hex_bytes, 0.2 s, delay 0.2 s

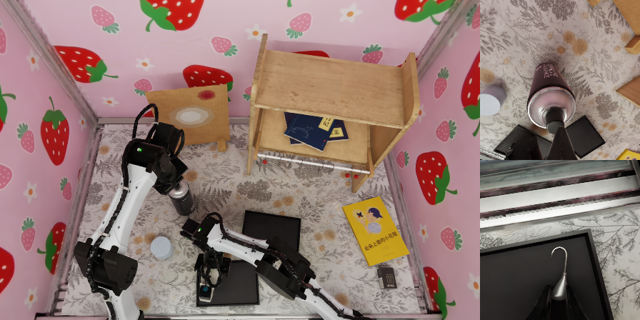R -88 1067 131, -9 82 -57, -99 0 15, 17. L -193 867 394, 6 98 19, 68 -18 71, 0. Camera 1085, 0 88 47, 100 0 0

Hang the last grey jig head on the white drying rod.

8697FC7667FA82A836FFF800800800800800800FFF
